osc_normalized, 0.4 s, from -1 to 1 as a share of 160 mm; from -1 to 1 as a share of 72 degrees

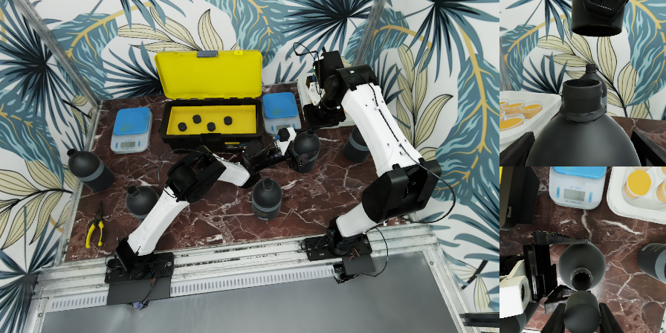R 303 -261 242, 31 4 -95, 15 -99 0, 29. L 316 -258 135, 19 -96 20, -98 -20 0, 89. Camera -181 -28 852, 51 -4 -86, -10 -99 -2

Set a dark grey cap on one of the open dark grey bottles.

[-0.028, -0.004, -0.011, -0.001, 0.016, -0.002, 0.47, 0.000, 0.001, 0.019, -0.007, -0.008, 0.002, -0.87]
